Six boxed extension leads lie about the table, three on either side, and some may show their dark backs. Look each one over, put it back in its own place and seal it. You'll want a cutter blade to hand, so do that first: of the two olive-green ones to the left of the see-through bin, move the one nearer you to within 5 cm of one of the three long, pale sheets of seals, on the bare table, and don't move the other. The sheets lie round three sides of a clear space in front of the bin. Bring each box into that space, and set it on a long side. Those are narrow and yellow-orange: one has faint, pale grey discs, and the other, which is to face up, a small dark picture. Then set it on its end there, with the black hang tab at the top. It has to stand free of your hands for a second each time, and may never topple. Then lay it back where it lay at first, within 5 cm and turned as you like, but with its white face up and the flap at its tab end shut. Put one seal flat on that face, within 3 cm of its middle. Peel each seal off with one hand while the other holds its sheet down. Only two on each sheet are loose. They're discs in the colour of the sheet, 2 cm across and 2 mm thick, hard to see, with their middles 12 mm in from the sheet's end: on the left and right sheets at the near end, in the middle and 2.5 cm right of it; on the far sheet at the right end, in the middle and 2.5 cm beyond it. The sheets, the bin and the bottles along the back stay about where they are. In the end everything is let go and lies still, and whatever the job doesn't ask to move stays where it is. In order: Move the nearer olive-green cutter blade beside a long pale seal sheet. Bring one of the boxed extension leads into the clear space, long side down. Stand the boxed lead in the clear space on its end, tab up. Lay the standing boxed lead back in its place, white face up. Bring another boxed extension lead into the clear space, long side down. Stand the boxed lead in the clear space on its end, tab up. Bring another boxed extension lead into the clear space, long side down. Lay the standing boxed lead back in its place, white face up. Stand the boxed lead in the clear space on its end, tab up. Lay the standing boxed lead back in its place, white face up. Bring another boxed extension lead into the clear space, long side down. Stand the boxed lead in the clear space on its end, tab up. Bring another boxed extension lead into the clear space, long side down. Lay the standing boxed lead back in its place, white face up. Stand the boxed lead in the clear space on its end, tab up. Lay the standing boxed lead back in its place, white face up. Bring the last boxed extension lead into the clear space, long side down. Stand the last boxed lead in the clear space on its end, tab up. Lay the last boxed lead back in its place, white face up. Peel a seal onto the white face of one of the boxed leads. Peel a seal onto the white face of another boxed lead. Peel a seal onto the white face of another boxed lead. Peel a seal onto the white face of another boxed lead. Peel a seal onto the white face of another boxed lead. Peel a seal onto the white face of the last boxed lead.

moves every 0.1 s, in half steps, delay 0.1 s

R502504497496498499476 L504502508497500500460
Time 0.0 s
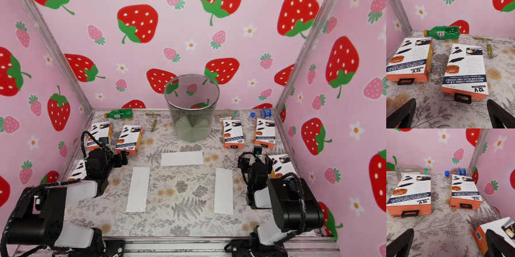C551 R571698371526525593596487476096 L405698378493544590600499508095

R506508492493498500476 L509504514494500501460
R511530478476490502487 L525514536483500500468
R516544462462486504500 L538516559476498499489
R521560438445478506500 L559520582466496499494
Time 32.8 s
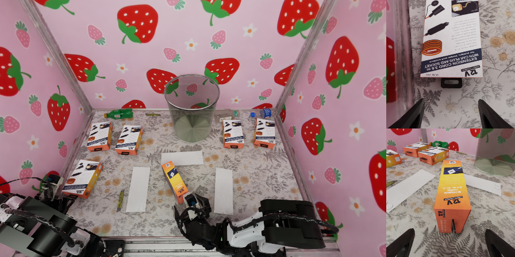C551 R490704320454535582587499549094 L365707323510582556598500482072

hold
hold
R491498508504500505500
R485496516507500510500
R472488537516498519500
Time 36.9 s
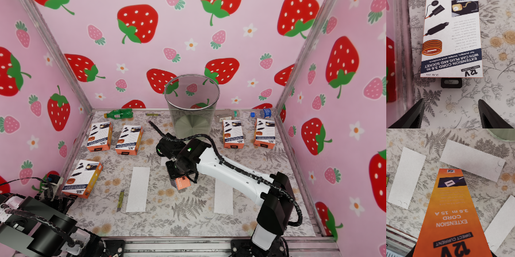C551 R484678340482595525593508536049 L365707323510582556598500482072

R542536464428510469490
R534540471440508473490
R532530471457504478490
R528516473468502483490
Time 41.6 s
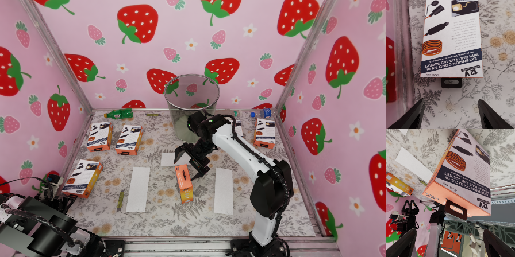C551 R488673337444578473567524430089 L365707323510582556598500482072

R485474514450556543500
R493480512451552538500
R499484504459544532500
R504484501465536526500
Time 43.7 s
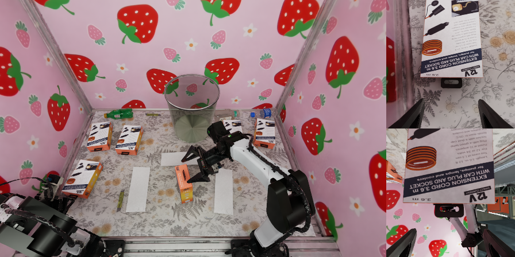C551 R490673337417550478526500403089 L365707323510582556598500482072

R485520504502504501475 L493538522502496504500
R482530504503504502475 L493552532502496504500
R479526504504504501486 L493556532
R478524503506502502500 L490552530500496503500
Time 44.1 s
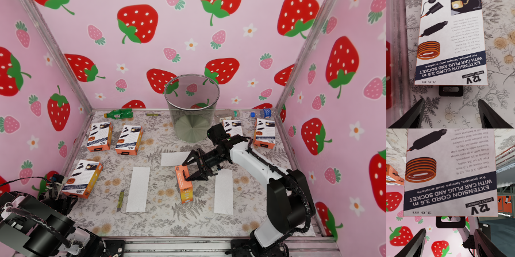C551 R490677338416550479523498403065 L366712326510582557598501482072

R483516502506500499500 L493538520499496502500
R488516499 L498528513498498499500
R492510501 L498518506
R493510500 L499514502
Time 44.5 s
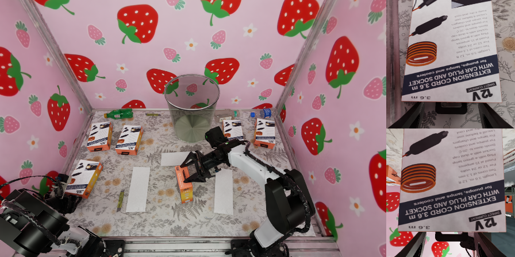C551 R488679337415549480523499403064 L366717329510582557598501482072

R494506501 L500512500
R496504502 L501512498
R496506499 L501512498
R497506500 L503512500
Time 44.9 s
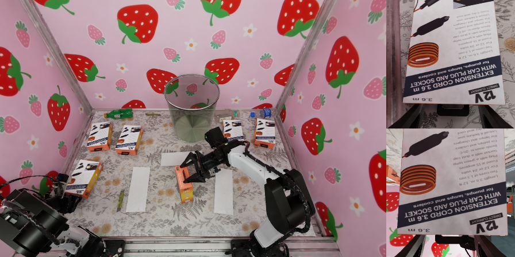C551 R488680337415549480523500403064 L365717329509581557598501483072

R497506500 L503510500
R499504502 L500504500
hold
hold
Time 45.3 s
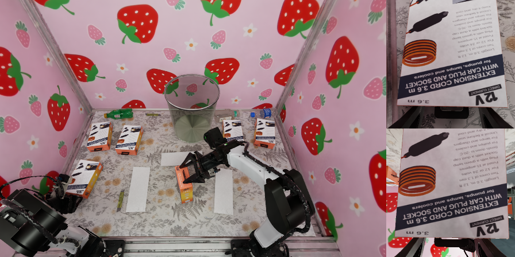C551 R487680337416550480523500403064 L366718329510582556599500483072

hold
hold
hold
R500498500499500502461 L500500500500500500460
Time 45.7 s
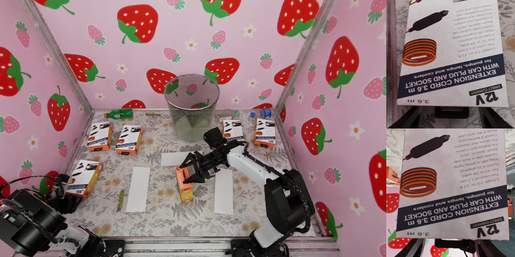C551 R487681337416550480523501403064 L366718329510582556599500483072

R500498500499500502461 L500500500500500500460
R500490500500500500479 L500490500500500503473
R501480498502500501488 L502480501502500504488
R519468492511496496488 L511460508506502512489
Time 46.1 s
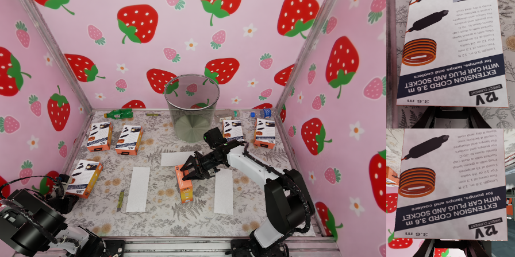C551 R487681337416551480523501403038 L366718329510582556599500483039

R535456486518492489488 L522442517510504517489
R573450480538482479490 L548428533517510528490
R603452472553472470490 L569430544520514533490
R632462477566466462490 L593436550526520539490
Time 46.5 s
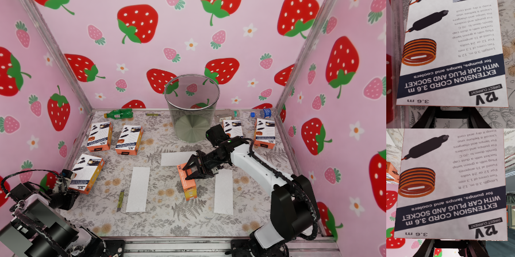C551 R492675335420557483528510405038 L371710333504580560597512478038

R643472482573460460490 L595436556531524546490
R649492492575456456490 L591442556537524548490
R652510501578452453490 L582444557540522547490
R654532508574448448490 L576450555544518545490
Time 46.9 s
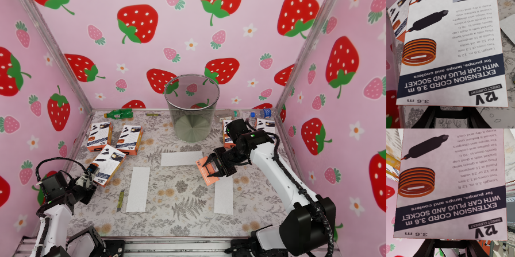C551 R513669335433574497544537418038 L391704340502572569585535460038

R656544515571444446490 L574446555546514545490
R660560513566442442490 L572438554552512541490
R664566511562440441490 L572428554557510538490
R668562513563438440490 L574416551562508534490
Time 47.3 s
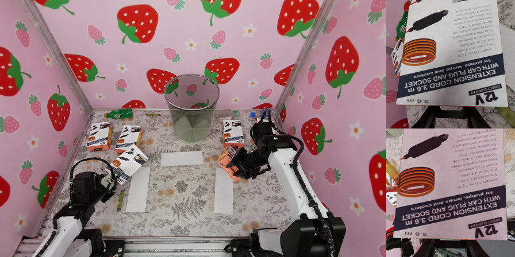C551 R537675338452586513568547444038 L410703344505564577564557449038

R669556522565438436490 L584410545567508530490
R671554526565438434490 L594406535570508527490
R672554527563440432490 L601404526571508526490
R674556525557442430490 L614406511569512524490
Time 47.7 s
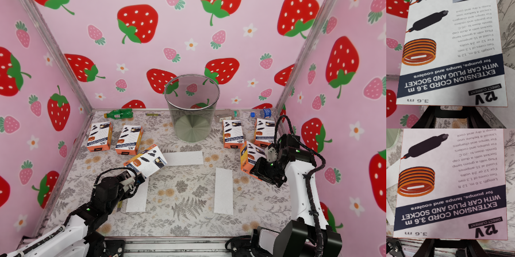C551 R563685338471591530589537472038 L429700346511549587540577451038

R674558525551444428490 L626408499568514526490
R661562516541450436490 L628426489560516527490
R651568508532454441490 L629440482553516530490
R620566497521464458490 L614446488544512521490
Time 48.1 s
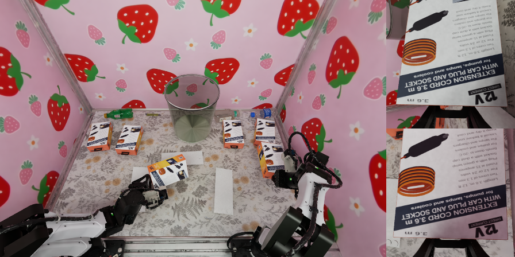C551 R589697337490589545599513495038 L452701341521536591507592462038

R593560492514472471490 L606446492537510510490
R558540496510480483490 L573450500528502499490
R534530498509486492490 L546460502521498496490
R513516502507490498490 L522462507514494491490
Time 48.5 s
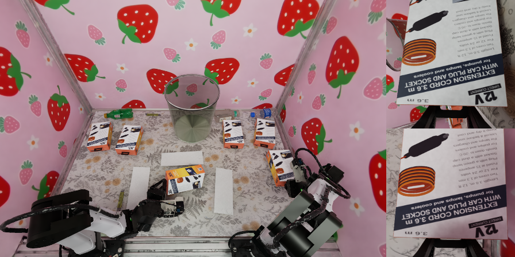C551 R603706334498588547600500504038 L467702338527529592488596474038

R504508505506492502490 L512464511511494488490
R499506504505496504490 L507464510510494487490
R499504504505498504490 L507464510510494487490
R499504504505498504490 L507466510510494487490
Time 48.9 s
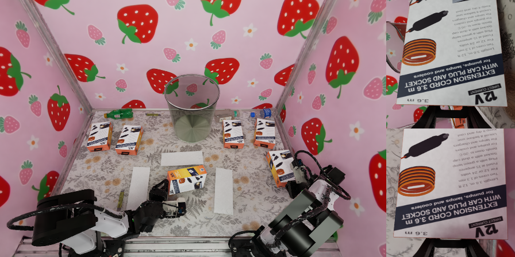C551 R604707334499588548600498507038 L469701338527527592486596476038

R498506503504498505490 L507466510508494486490
R496506502504498505490 L507468510508494486490
R497506500 L505476506506496489490
L502484504503498492490
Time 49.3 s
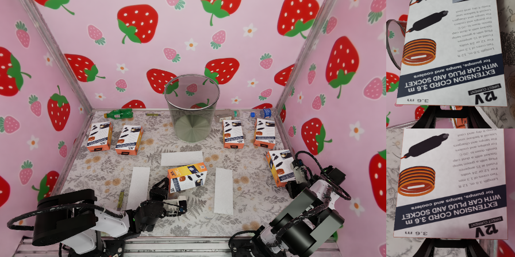C551 R604708335497587549600499508038 L469699339526523594490597478038

L499494502
hold
hold
hold
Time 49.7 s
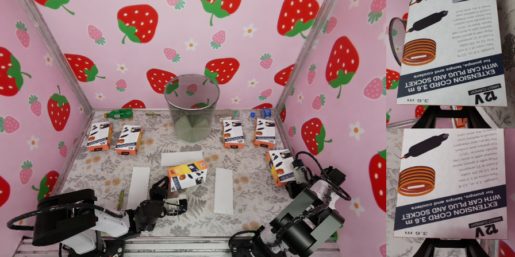C551 R604708335497587550600499508038 L470697339526522594493598479038

hold
R501508498496502499490 L501506498
R501516498493502500490 L503512500501500498490
R504532498487502498490 L504526501502500494490
R508546496481504496490 L503542502502500494490
R511548496478504493490 L500546500502500494490
R510546497478504493490 L498538499503500492490
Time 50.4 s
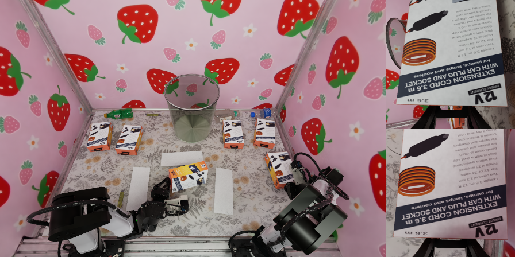C551 R604713335495589546600501508038 L471702339526521594494598480038

R508536496480504493525 L494534498502500494490
R504532495482504494525 L492536497501500498490
R502524491485504496518 L490536497498500503521
R500516490487504498500 L486542495496500509521
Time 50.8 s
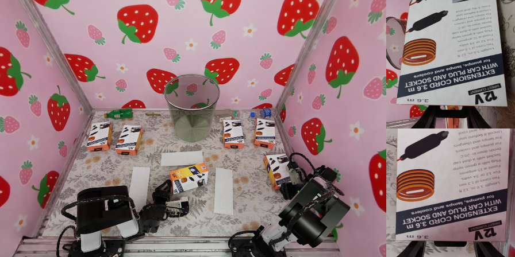C551 R604718335496592540600500509061 L471706339527519594497598481041

R495508486487502500500 L486536495496500512515
R489506482486502502500 L486528495496500509500
R484494475486500505500 L480520493497498508500
R481484468485500506500 L476516489497496508500
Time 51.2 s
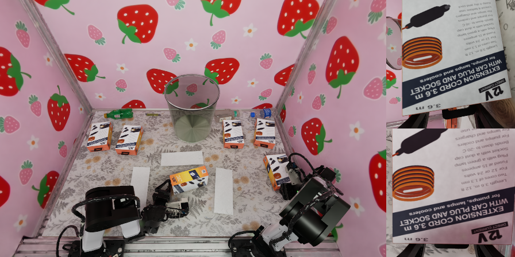C551 R604719334495592538600501508061 L471709339526520594496598481058

R487464468486504505500 L458530476493496520500
R496444469489506502500 L446546462487498530500
R508424489494516495510 L439540454480500537500
R516418502496528492510 L436528455474502541500
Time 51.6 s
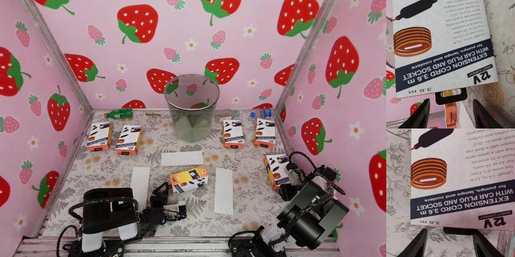C551 R602715332492593535600505508063 L467711336525523594490597479058

R514422548500534490507 L470490463472508511538
R510430587504536488500 L498472469468516489538
R492454624503534492500 L512498471455524476520
R486478639500538497500 L519526474444532471500
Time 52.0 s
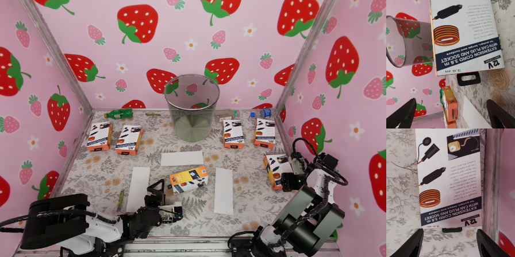C551 R602703341500592539600501498071 L466701332531528591497596471095

R486492652500540497500 L517538480436534462500
R489488662502542494500 L516532482432534454500
R492484661509540492500 L517522478431536446500
R491486658513536490500 L516520472429540442500
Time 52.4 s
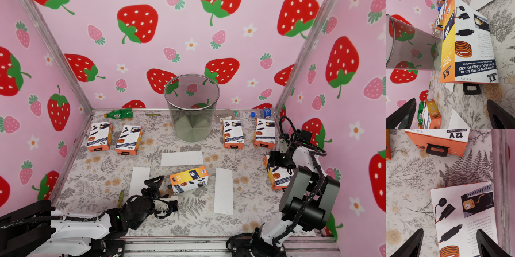C551 R595704366502593538599503488071 L468698334549537579517585450095

R490500630509530492500 L516530469428540443500
R491510608506524492500 L515534466424542445500
R499506574505520494500 L518530466424542445500
R504498551504514491500 L518522469425540444500
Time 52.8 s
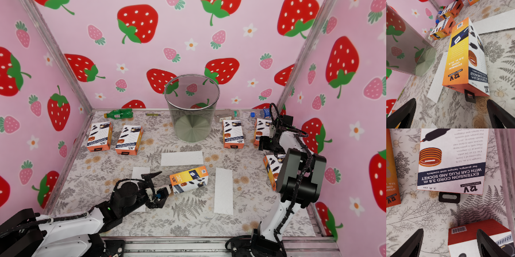C551 R591707385505592539598503480071 L467698336568539562533559426095

R509488532504512491500 L516518472430538447500
R512482524506510489500 L512510477436534449500
R510482520504508491500 L508506483446526459500
R510484517504506491500 L504504491454522465500
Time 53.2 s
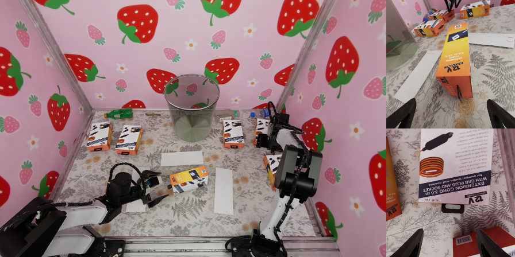C551 R590708388506592539597503477071 L466703337581540543537522410095

R510484517504506491500 L505500494468516476500
R510484517504506491500 L502506494476512485500
R508486513503504492500 L505504486486512489500
R506492509502502494500 L505504486489510492500
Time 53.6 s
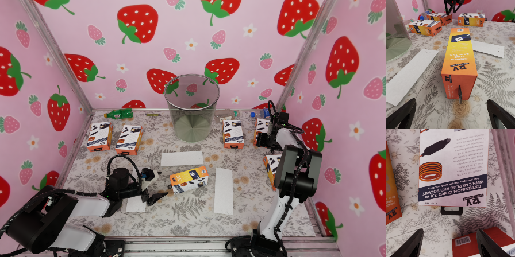C551 R591707390509591540597502475071 L466703338586536535536505407095

R505498504 L504504485491508496500
L502504487492508497500
L502506487492508497500
L502506487492508497500
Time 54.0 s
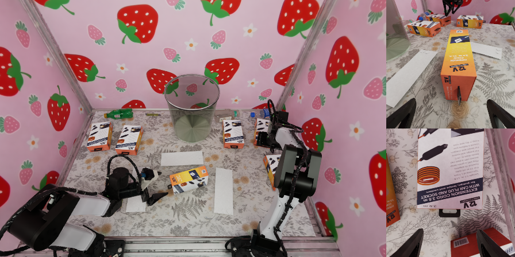C551 R592707390511591540597500474071 L466703338587535534535504406095

L501506488494506498500
L500506493496504499500
L501504496
L500506497
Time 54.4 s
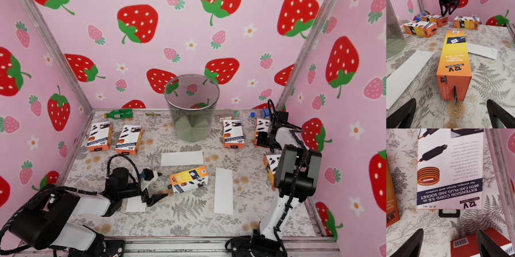C551 R592706391511591540597499474071 L466703337589534531532501405095

L498504499
hold
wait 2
L509504504
L518504509
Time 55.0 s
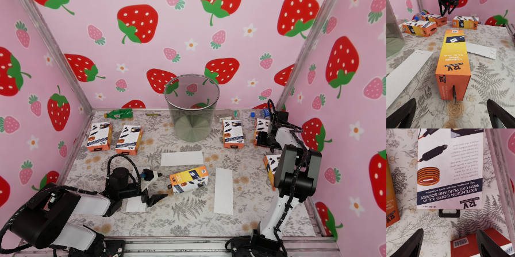C551 R592706391511591540597499474071 L466704337589534530532501405095

L546482522510500487500
L570454533525502474500
L573474532522502471500
L566494532515500474500
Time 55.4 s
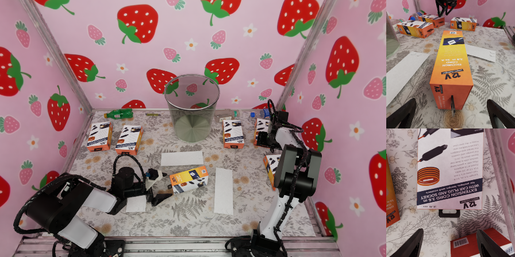C551 R592706391511591540597499474071 L473705338591531527529499404095

L552502527509498482500
L546496522510496487500
L537480518513496490500
L530482513510498493500
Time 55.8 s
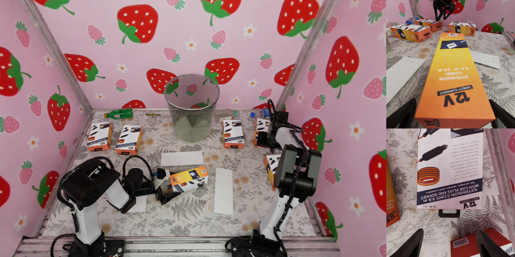C551 R592706391511591540597499474071 L480709341593525526527497404095

L517488508508496496460
L511494506505496496460
L505496504504496498461
L505496504503496500482
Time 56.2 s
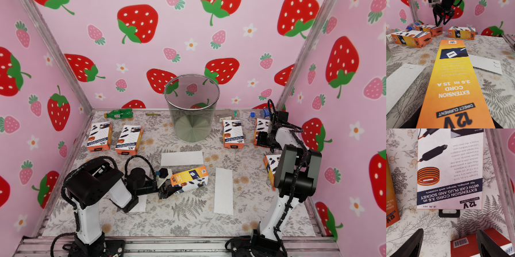C551 R592706391511591540597499474071 L483708342594522526527499404053

L505494504504496498489
L505496504503496500489
L505494504503496500489
L502488501
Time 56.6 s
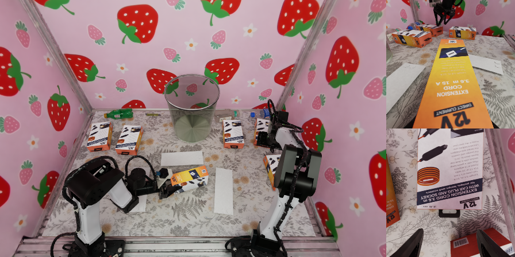C551 R592706391511591540597499474071 L483708342594522527528499404050

L500480500502498501490
L498478499497500508490
L498476496492500514490
L493486490484502525490
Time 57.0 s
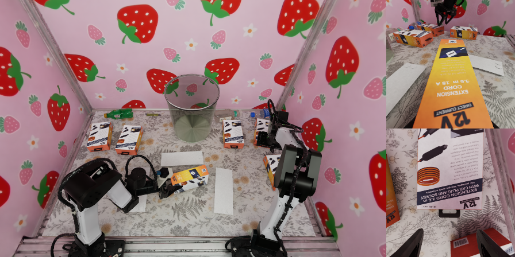C551 R592706391511591540597499474071 L483706342593524528529498404050

L490504483477504538490
L487504480478504543490
L485498476481504546490
L482490474484504548490
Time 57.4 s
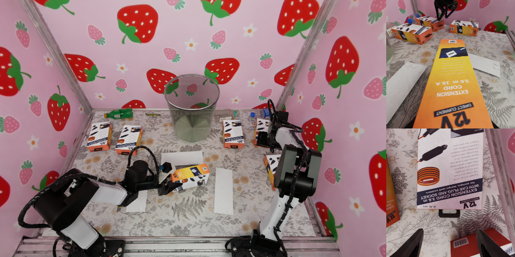C551 R592706391511591540597499474071 L483701342589536526529496404050

L478484473486506549490
L473482472486506555490
L466482469486506559490
L459484464484508565490
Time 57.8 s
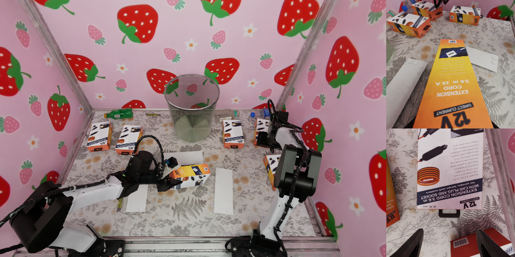C551 R592706391511591540597499474071 L483694342581554523529499404050

L452484461484508568490
L444482458482510574490
L438482456481510578490
L434484455479510584490
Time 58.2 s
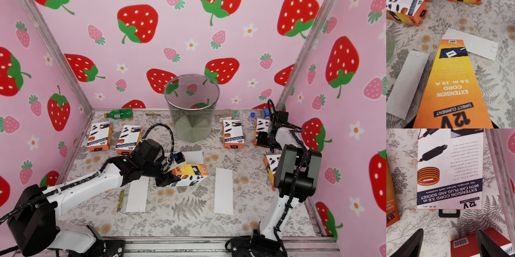C551 R592706391511591540597499474071 L482685341564574520526504403050

L426490452477510590490
L425496454478510593490
L426494459479510594490
L438510466480510590490
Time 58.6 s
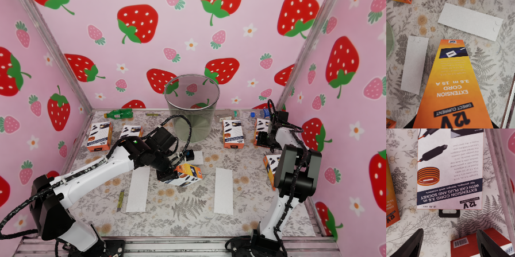C551 R592706391511591540597499474071 L481678340535592514520508402050

L448520473481512586490
L456536475482510574490
L464540478482510564490
L465532476485506546490
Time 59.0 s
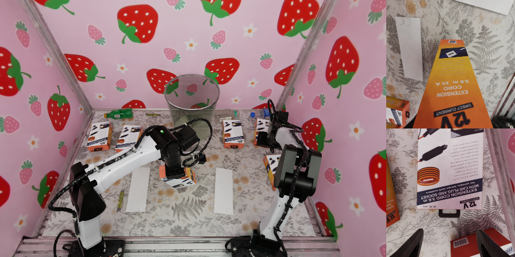C551 R592706391511591540597499474071 L482681340505599509512508401050

L467518480488504536490
L463506480491502526490
L463498480490502520490
L464498478490502517490
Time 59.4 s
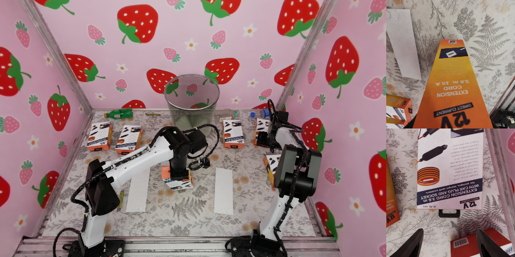C551 R592706391511591540597499474071 L483685340495600508508508401050

L464498478491502516490
L466498479491500516490
L466498479491500516490
L468498479492500514490
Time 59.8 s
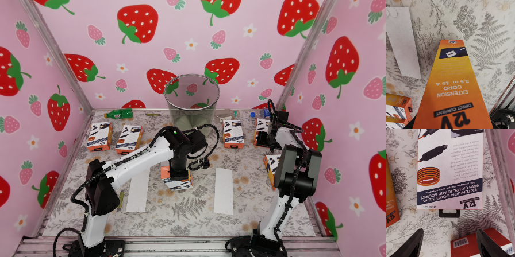C551 R592706391511591540597499474071 L482685340493600507508508401050

L475498484493500512490
L481498488494500508490
L489498492496500505490
L495498496
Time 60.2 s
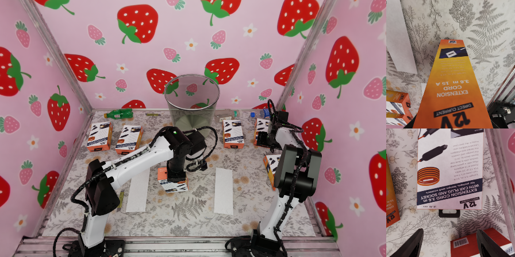C551 R592706391511591540597499474071 L479685338488599504508505400050

hold
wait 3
L502506501499500502490
L503512502498500503490
L503526502494500508490
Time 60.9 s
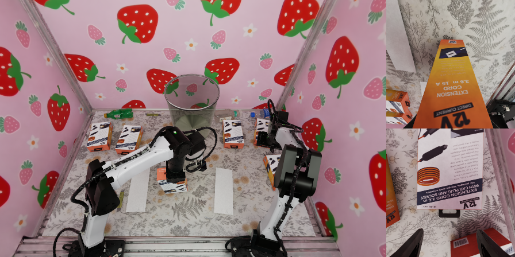C551 R592706391511591540597499474071 L479684337487599503508504400050

L503542502492500511490
L500550500489500514490
L498550499489500514490
L497538498492500511540
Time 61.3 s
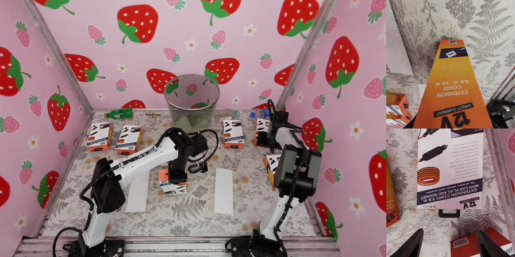C551 R592706391511591540597499474071 L479690338483599500508501400050

L495526496493500510540
L500516497495500504533
L504512498496502502508
L514500498497502488500
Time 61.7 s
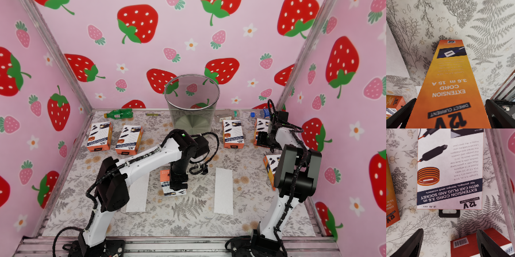C551 R592706391511591540597499474071 L480692338480598498508500400093

L524488498496504475500
L516462499499506464500
L505434494501506456500
L481414498509514464493
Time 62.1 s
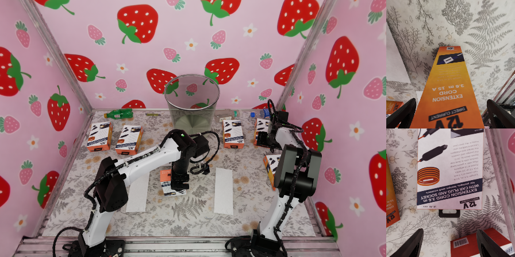C551 R592706391511591540597499474071 L482692338487599498506499400095

L468410503516522475493
L470424503525540494500
L472442504533554510500
L480456507539564522500
